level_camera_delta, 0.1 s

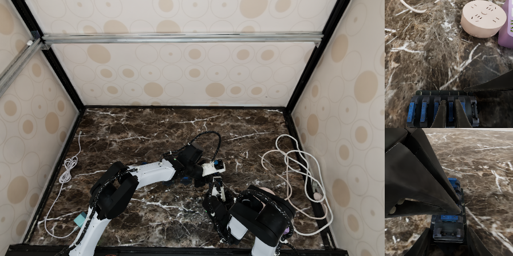R 91 906 380, -2 46 89, 100 -2 3, 46. L 88 886 417, 76 65 -2, 0 -3 -100, 10. Camera 929, -1 79 62, 100 1 0

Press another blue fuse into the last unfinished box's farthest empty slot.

R501502499500500500493 L498494500500500499499
